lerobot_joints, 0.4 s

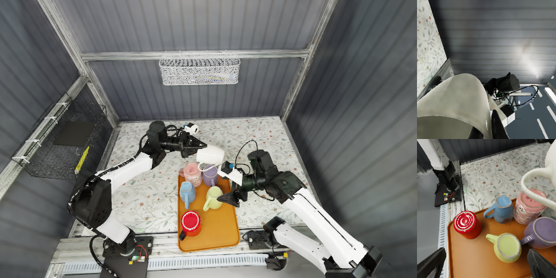R joints 30 48 52 -50 -39 -24, 140 -96 244, 13 82 -56, 96 -25 -14, 90. L joints -29 94 64 30 71 -91, 284 -31 313, -17 -98 0, 1 -1 100, 7. Camera -142 -37 874, 64 -2 -77, -4 -100 -1
{"right_j1.pos": 29.8, "right_j2.pos": 48.0, "right_j3.pos": 51.8, "right_j4.pos": -49.7, "right_j5.pos": -39.5, "right_j6.pos": -24.5, "right_grip.pos": 99, "left_j1.pos": -28.6, "left_j2.pos": 93.9, "left_j3.pos": 64.4, "left_j4.pos": 30.1, "left_j5.pos": 71.4, "left_j6.pos": -91.2, "left_grip.pos": 8}

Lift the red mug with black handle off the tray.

{"right_j1.pos": 54.5, "right_j2.pos": 62.3, "right_j3.pos": 59.8, "right_j4.pos": -69.6, "right_j5.pos": -12.4, "right_j6.pos": -32.2, "right_grip.pos": 100, "left_j1.pos": -28.6, "left_j2.pos": 93.9, "left_j3.pos": 64.4, "left_j4.pos": 30.1, "left_j5.pos": 71.4, "left_j6.pos": -91.2, "left_grip.pos": 0}
